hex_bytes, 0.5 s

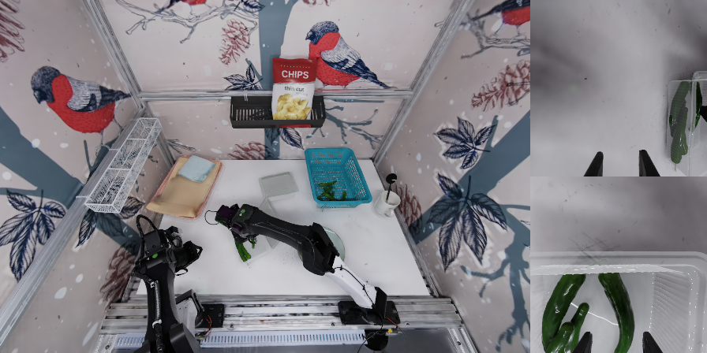R -77 848 389, 0 96 28, 90 -13 43, 33. L -261 809 299, 28 82 51, 79 -50 36, 26. Camera 898, 0 77 64, 100 0 0

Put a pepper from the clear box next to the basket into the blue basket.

7F28048138038077FDA727FF7FA80280A8017FCBB1
